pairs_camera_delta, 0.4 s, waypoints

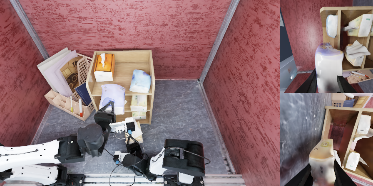R -49 267 849, -30 -51 81, -22 -78 -58, 42. L -117 58 623, 19 -72 67, -2 68 74, 36. Camera 905, 0 -64 -77

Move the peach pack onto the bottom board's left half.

R: position x=-66 y=-17 z=-8 rotation rx=+3.5 ry=-3.5 rz=+7.4 grip=-6 | L: position x=+0 y=+0 z=+0 grip=-6
